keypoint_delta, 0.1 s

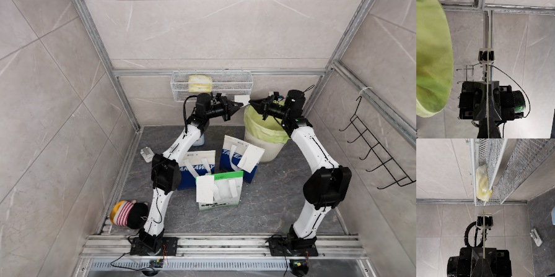R 199 486 637, -80 7 60, 8 100 -1, 0. L 147 491 622, 97 -7 25, -8 -100 3, 0. Camera 887, 0 76 65, 100 1 0

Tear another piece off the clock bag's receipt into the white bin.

R500502501501507501501498501 L500500499501503497501494498
